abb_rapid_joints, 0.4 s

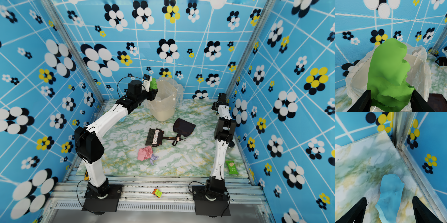R joints -15 154 136 -32 8 8, 632 -502 37, 57 -31 -76, -45 -89 2, 72. L joints -26 110 104 -12 0 -2, 527 39 338, 85 -43 -30, -44 -90 3, 57. Camera -116 -71 874, 65 2 -76, 2 -100 -1
T_ROB_R: MoveAbsJ [-14.8,153.9,135.7,-31.9,8.0,8.3], vmax, fine, tool0;
T_ROB_R: g_MoveTo 72.0;
T_ROB_L: MoveAbsJ [-26.4,109.7,104.0,-11.8,0.3,-1.9], vmax, fine, tool0;
T_ROB_L: g_MoveTo 57.2;

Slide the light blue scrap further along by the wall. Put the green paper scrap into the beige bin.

T_ROB_R: MoveAbsJ [-15.1,156.4,136.2,-30.2,5.4,7.3], vmax, fine, tool0;
T_ROB_R: g_MoveTo 72.3;
T_ROB_L: MoveAbsJ [-26.9,126.4,124.2,-12.7,0.1,-0.6], vmax, fine, tool0;
T_ROB_L: g_MoveTo 53.3;
